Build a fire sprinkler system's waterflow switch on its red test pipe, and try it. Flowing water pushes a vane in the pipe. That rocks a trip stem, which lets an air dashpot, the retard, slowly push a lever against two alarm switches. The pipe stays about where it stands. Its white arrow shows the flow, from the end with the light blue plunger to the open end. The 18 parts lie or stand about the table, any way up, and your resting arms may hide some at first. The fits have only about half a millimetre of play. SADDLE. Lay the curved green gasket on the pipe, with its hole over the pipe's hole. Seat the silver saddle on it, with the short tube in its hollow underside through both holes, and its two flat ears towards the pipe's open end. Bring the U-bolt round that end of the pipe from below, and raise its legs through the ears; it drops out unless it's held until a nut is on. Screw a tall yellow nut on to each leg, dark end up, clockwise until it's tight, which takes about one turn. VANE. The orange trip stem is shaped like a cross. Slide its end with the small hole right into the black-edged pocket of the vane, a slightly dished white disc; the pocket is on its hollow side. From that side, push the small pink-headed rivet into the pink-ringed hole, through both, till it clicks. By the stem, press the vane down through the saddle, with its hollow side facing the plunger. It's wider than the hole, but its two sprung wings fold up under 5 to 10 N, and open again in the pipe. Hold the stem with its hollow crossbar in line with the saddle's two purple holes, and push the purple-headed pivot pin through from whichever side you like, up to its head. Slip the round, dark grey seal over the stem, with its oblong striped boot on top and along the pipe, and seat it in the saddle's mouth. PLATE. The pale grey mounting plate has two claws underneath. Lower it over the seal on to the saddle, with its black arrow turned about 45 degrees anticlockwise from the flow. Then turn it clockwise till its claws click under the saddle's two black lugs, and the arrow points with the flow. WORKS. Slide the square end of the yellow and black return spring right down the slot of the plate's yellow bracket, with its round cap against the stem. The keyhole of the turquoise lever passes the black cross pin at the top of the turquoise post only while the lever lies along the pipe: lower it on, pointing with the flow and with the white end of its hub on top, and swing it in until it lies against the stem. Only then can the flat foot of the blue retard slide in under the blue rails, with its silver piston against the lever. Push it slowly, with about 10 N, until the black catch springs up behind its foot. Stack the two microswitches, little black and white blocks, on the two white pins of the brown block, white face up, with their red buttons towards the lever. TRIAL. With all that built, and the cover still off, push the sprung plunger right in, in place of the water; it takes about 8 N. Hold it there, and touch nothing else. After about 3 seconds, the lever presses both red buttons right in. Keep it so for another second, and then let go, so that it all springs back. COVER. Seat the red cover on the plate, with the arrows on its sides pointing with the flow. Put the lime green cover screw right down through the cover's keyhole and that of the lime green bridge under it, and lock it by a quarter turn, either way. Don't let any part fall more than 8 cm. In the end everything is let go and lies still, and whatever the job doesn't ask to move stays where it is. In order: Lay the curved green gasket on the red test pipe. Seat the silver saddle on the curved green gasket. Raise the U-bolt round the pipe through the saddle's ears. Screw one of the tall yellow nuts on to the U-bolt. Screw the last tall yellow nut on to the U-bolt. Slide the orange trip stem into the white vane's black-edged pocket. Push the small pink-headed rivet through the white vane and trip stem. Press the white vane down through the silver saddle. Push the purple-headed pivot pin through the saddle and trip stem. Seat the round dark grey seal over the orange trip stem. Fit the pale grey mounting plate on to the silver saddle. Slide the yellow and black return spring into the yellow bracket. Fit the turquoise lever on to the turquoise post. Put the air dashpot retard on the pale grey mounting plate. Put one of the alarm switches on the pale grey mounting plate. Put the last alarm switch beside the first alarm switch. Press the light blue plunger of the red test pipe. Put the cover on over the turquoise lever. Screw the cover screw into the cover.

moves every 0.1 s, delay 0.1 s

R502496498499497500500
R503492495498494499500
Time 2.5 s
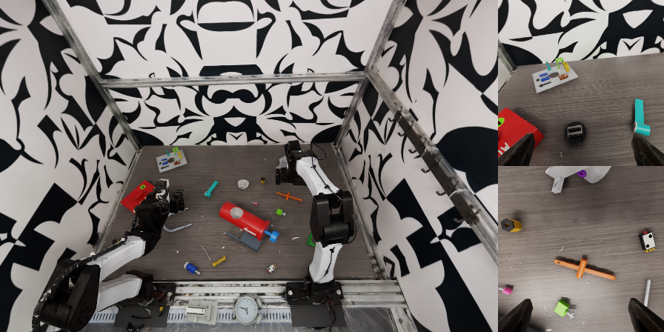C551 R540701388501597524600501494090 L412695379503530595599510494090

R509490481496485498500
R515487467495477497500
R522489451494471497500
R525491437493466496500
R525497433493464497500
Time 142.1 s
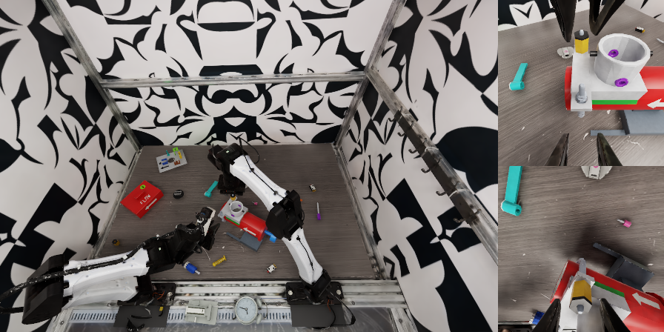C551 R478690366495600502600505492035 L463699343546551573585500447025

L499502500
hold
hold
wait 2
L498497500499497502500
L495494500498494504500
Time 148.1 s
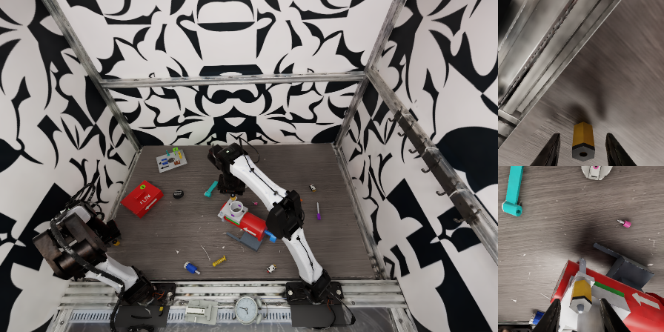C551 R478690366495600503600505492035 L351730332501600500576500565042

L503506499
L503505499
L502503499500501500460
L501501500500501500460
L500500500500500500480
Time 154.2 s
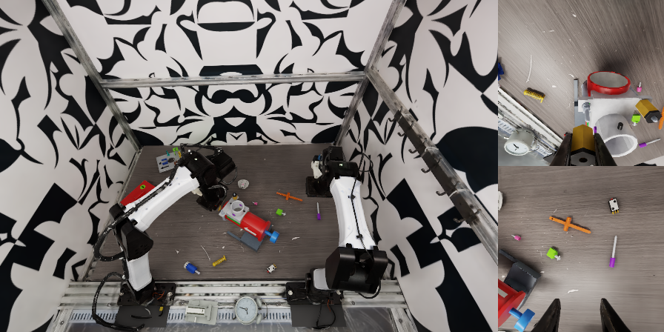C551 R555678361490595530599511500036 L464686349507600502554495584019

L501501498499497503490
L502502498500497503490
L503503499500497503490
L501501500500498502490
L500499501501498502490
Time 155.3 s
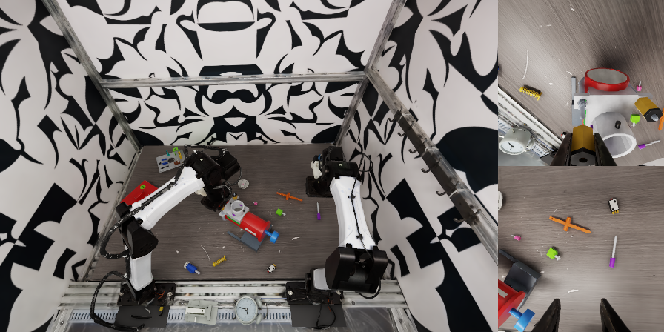C551 R555678361490595530599511500036 L467687349506600502553496585019

L497500499
L498500499
hold
hold
hold
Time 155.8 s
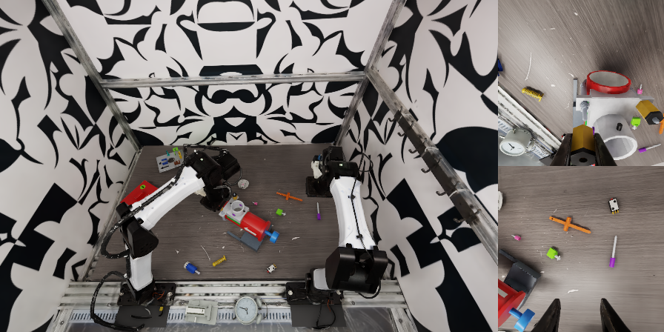C551 R555678361490595530599511500036 L466687348503600502552497585019

hold
L502502501500502500490
L503504503500503501490
L503505504500504502490
L503506505500505502490
L501504503500505502490
L500502501500504501490
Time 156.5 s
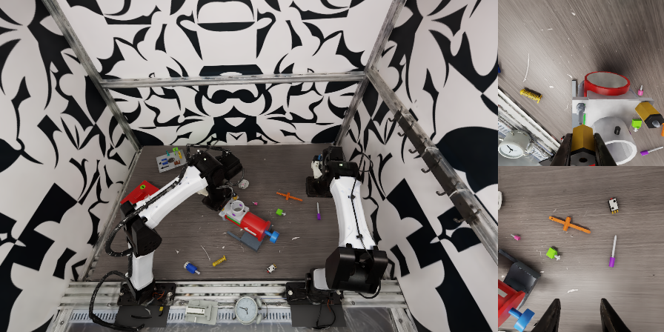C551 R555678361490595530599511500036 L467689349502600501553498584019

L500500500501504501490
L500500500500503500490
hold
hold
hold
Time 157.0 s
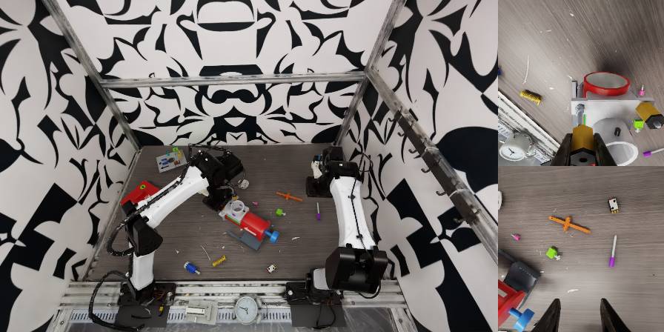C551 R555678361490595530599511500036 L467689350501600502555498583019

L499501500
L499502500
L499503499499500501490
L500504499
L499505500
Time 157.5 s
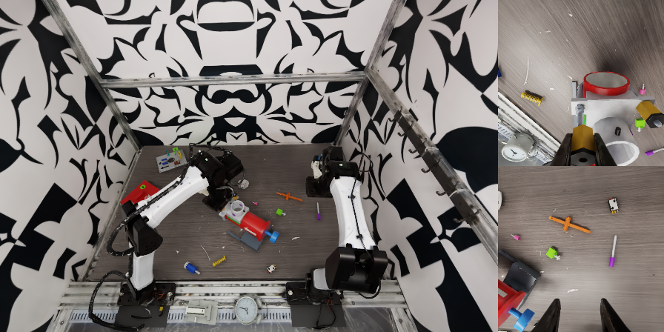C551 R555678361490595530599511500036 L467689350501600501557498582019

L498506501498499502490
L498507501
L498508500
L499507500
L499507499
L499510500
L500511500
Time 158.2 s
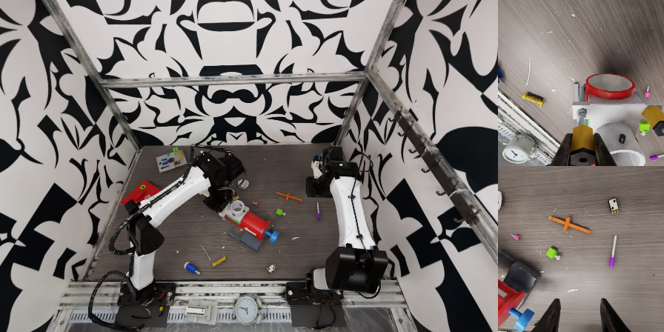C551 R555678361490595530599511500036 L467692349499600499557501582019

L501509501
L501506502
L501504502
L501504502
L500502501
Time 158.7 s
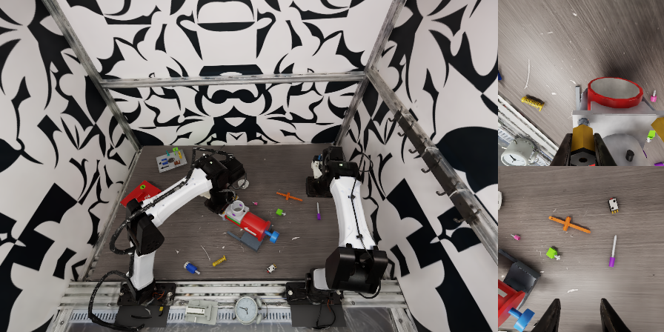C551 R555678361490595530599511500036 L466695349497600498557503582019

hold
hold
L501499501
L501499502
L501499502
L501499502
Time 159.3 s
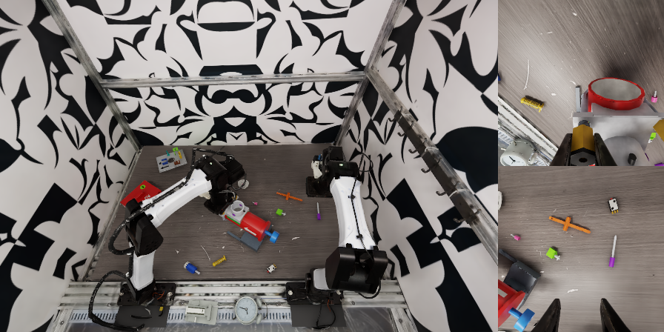C551 R555678361490595530599511500036 L466696349498600499557502582019

L501499502
L501499501
L501499501
L501499501
hold
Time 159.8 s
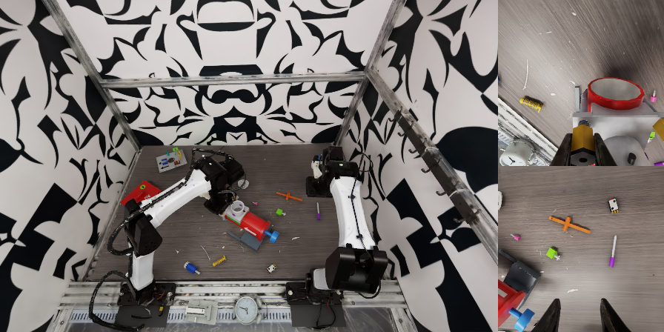C551 R555678361490595530599511500036 L466696349498600499557502582019

hold
L501499501500507500507
L501499501500513500500
L501499501499530500500
L501499501499544500500
L501499501499559500500
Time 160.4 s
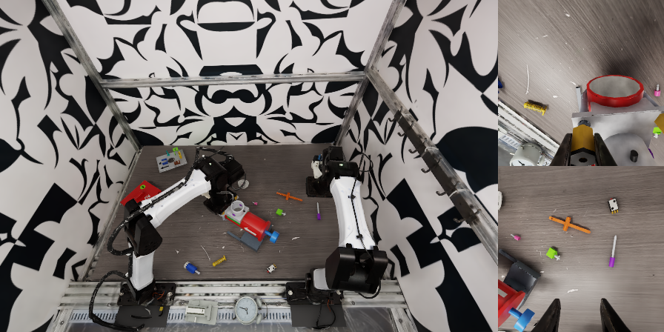C551 R555678361490595530599511500036 L466696349498600499568502573019

L501500501499569500500
L501500501498575500500
L501500501498578500500
L501500501498579500500
L501501501498580500500
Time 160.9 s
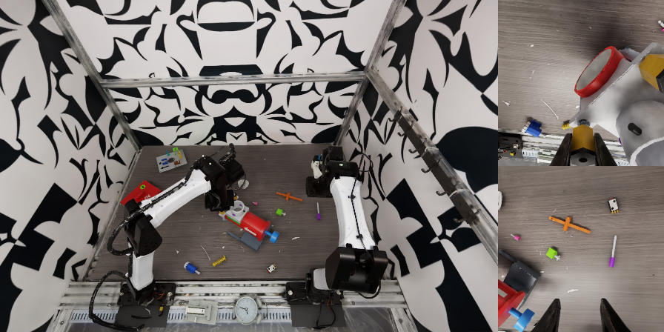C551 R555678361490595530599511500036 L467696350498600499600502501019

L500501501498580500500
L500501501498581500500
L501501501498581500500
L501501501498580500500
L500502501498580500500
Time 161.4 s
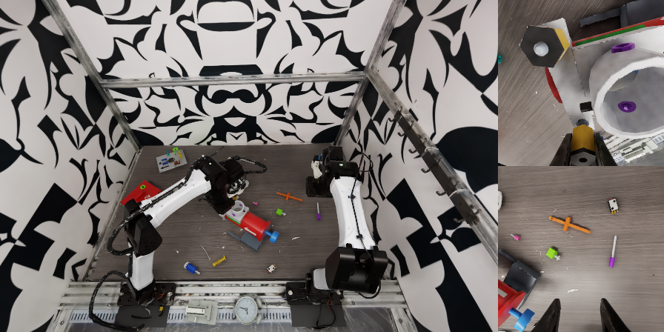C551 R555678361490595530599511500036 L467696350498600498559500420019

L501502501498580500500
L501502501498581500500
L500502501498581500500
L500502501498581500500
L500502501498580500500
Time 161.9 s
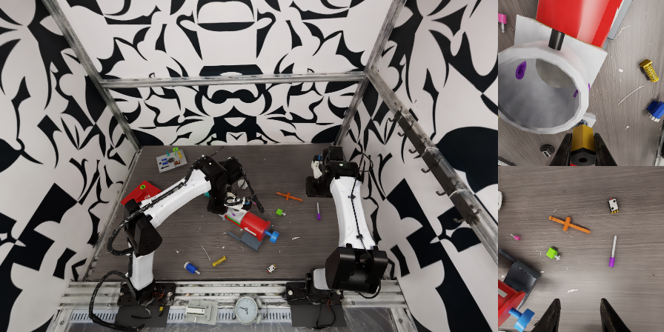C551 R555678361490595530599511500036 L468696349497600499470498405019

L500502501498577500500
L501503501498573500500
L501503501499558500500
L501503501499545500500
L501503501499528500500
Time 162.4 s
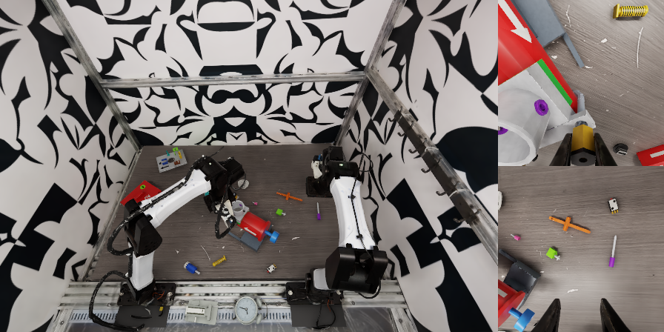C551 R555678361490595530599511500036 L468696349497600500409497458019

L500503501499517500500
L501503501499511500500
L501503501499507500500
L501503501499505500500
L501503501499504500500
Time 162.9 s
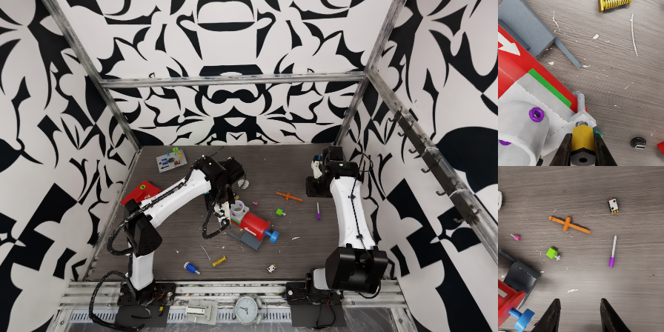C551 R555678361490595530599511500036 L468696349497600500404497474019

L501503501499504500500
L501503501499503500500
L500502501
L500502500
L500502500
L500502500
L500502500
L500502500
L500502500
L500502500
L500502500499500501519
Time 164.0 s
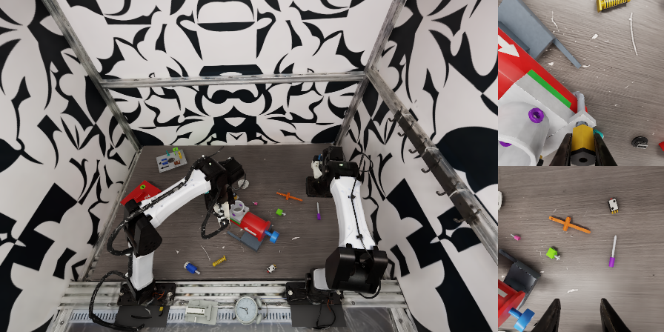C551 R555678361490595530599511500036 L468696349497600500403497475019

L500502500499500501519
L499501498499500501512
L498500496
L498499496
L498499497
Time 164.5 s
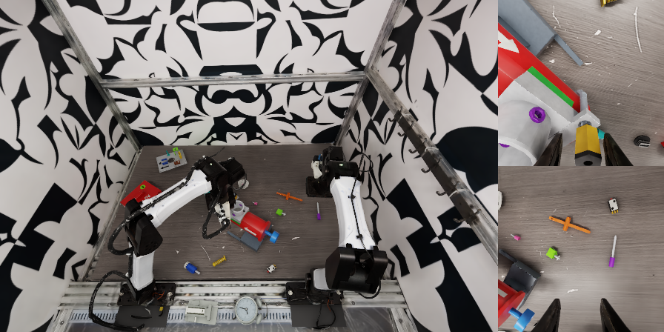C551 R555678361490595530599511500036 L468697350497600501403497475037

L498499497499494500500
L498499497499487500500
L499499497499470500500
L499499497499455500500
L499499497500439500500
L499499498500429500500
L500499498501422500500
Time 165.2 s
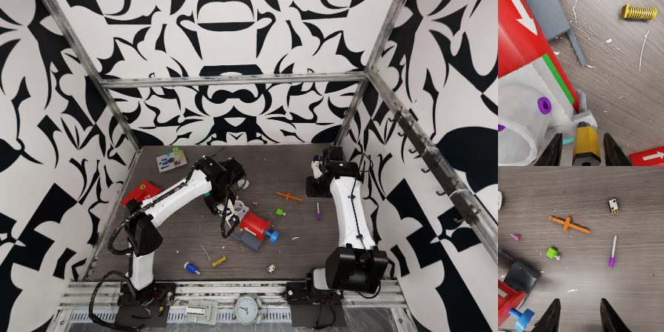C551 R555678361490595530599511500036 L468697350496600500420497440037

L500499498501419499500
L501499499501417499500
L501499499501416499500
L501499498502416499500
L502499498502416499500
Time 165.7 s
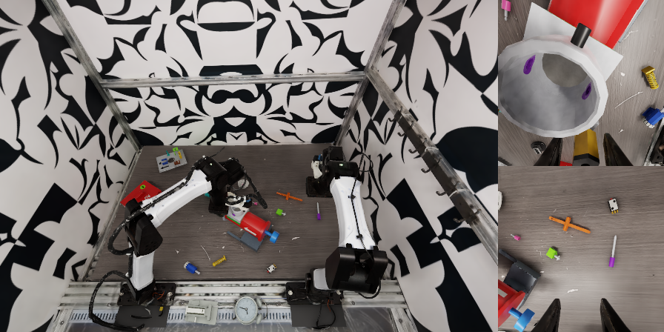C551 R555678361490595530599511500036 L468697350496600499499499400037

L502499498502416499500
L502499499502416499500
L501499499502416499500
L501499499502416499500
L501499499502420499500
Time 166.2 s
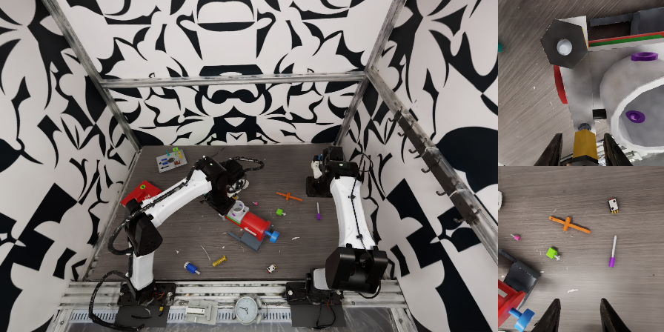C551 R555678361490595530599511500036 L467697350497600499582502442037

L501499499502425499500
L501499499502440499500
L501498499501453499500
L501498500501469499500
L501498500501481499500
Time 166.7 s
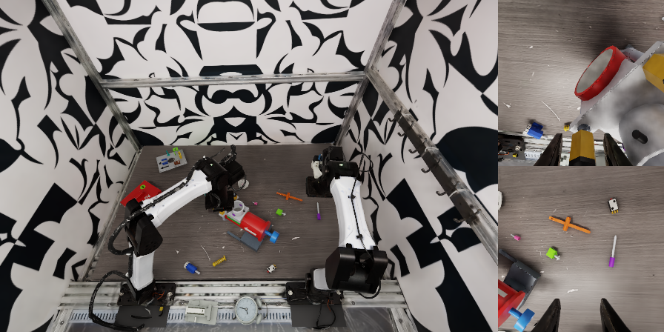C551 R555678361490595530599511500036 L466697350498600498599503511037

L501498500501488499500
L501498500501492499500
L501498500501494499500
L501498500501496499500
L501498500501497499500
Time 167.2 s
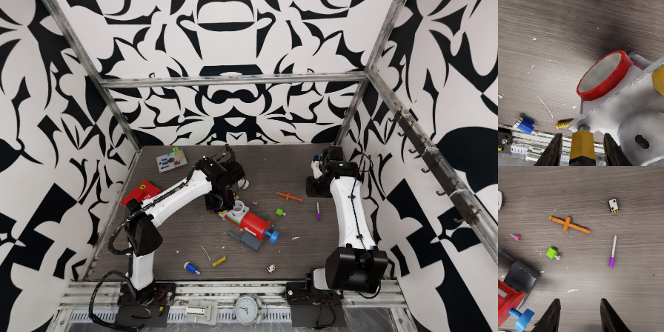C551 R555678361490595530599511500036 L466697349498600498597503522037

L501498500
L501497501
L501497501
L501497500
L501497500
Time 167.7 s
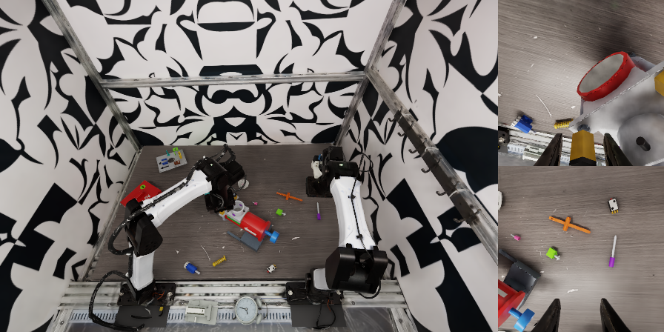C551 R555678361490595530599511500036 L466698350498600498597503525037

L500497500
L500495501501499499500
L499492502501497500500
L499492502501497500500
L499492501
L498495500500498500495
L497496500500499501495
L497497500500499501494
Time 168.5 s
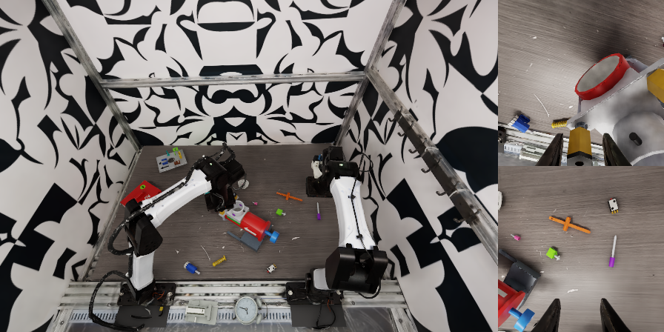C551 R555678361490595530599511500036 L467696350499600499596501527034

L497496500500499501494
L498497500500500500494
L499497501500500500494
L499499500500500500494
L500499500500500500494
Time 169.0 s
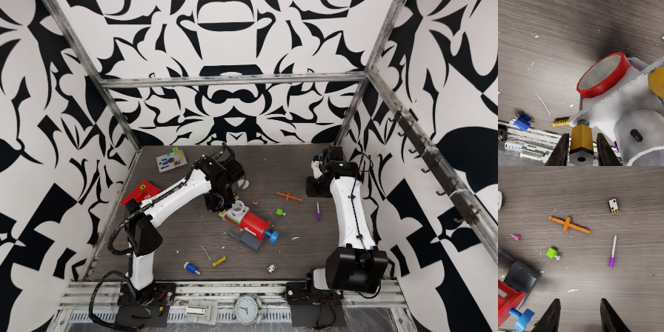C551 R555678361490595530599511500036 L467696350499600499596502528024

L500500500500500500494
L500500501500500500494
L500500501500500500494
L500500501500500500495
L500501500500500500495
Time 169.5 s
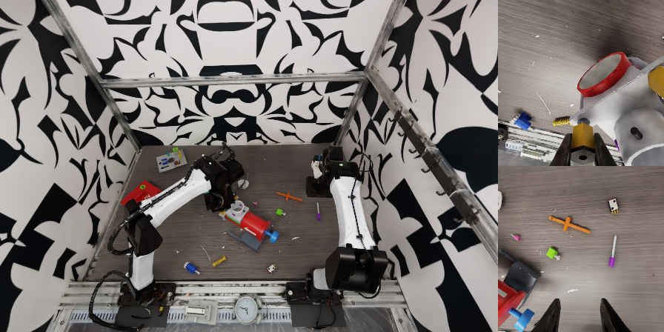C551 R555678361490595530599511500036 L467695350498600499596502528019

L500501500500506500507
L500501500500511500500
L500501500500526500500
L501501501499539500500
L500502501499553500500
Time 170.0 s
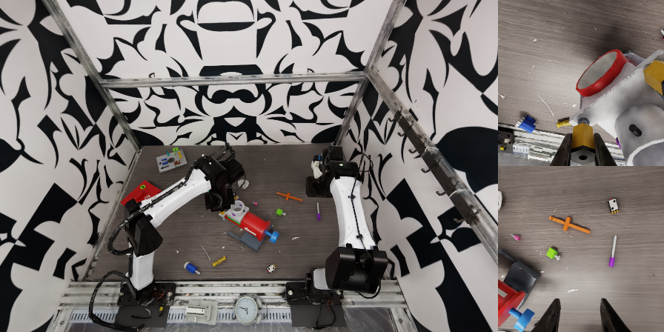C551 R555678361490595530599511500036 L467695350498600498599502516019

L500502501499562500500
L500502501499568500500
L500503501499571500500
L500503501499573500500
L500503501499574500500
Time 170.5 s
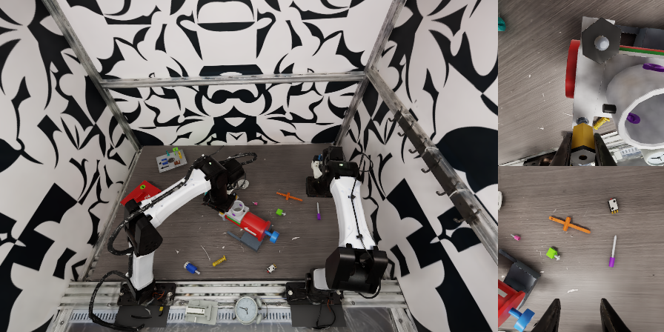C551 R555678361490595530599511500036 L467695350498600498585501447019

L500503501499574500500
L501504501499574500500
L500504501499574500500
L501504501499574500500
L501504501498575500500
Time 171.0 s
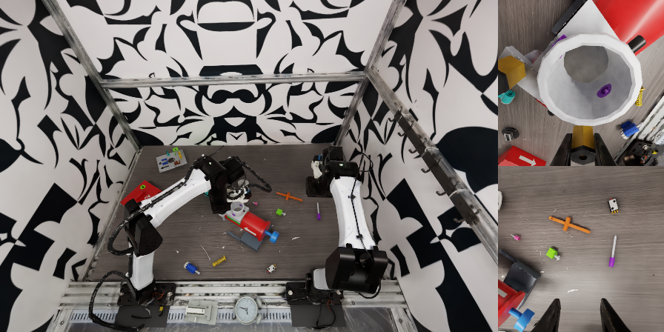C551 R555678361490595530599511500036 L468695350497600499515499401019

L501505501498575500500
L501505501498575500500
L501505501499574500500
L501505501499570500500
L501506500499565500500
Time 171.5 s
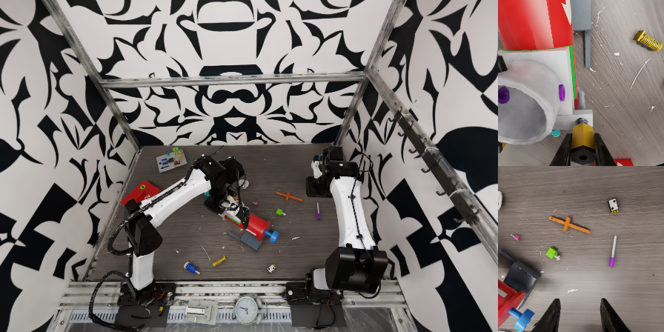C551 R555678361490595530599511500036 L468695349497600499435497424019

L501505501499552500500
L501505501499540500500
L501505501499526500500
L501505501500516500500
L501505501500509500500
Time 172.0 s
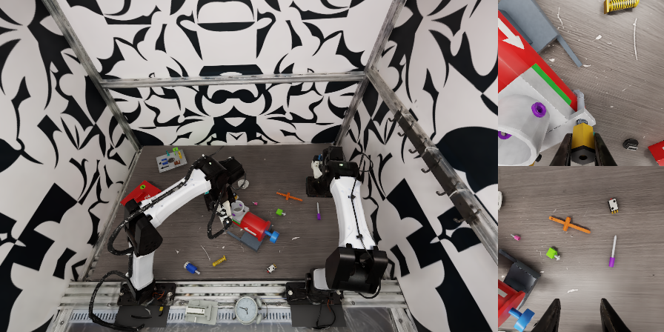C551 R555678361490595530599511500036 L468695349497600500406497467019

L501505501500505500500
L501505500500504500500
L501505501
L501505501
L501505501
